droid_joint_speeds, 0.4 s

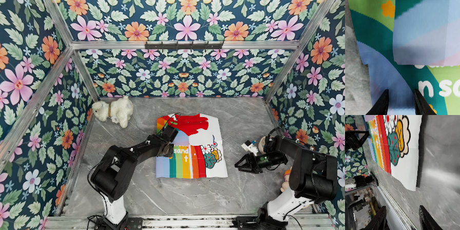R joints -18 99 53 -69 -50 -29, 229 -243 77, -2 81 -59, -2 -59 -81, 48. L joints -34 104 63 -30 -9 -25, 340 115 26, 36 -3 -93, -11 -99 -1, 35. Camera -94 77 902, 61 -1 -79, -1 -100 0

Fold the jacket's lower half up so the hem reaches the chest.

[0.00, 0.00, 0.00, 0.00, 0.00, 0.00, 0.49, 0.22, -0.49, -0.05, -0.38, 0.49, 0.10, 0.65]
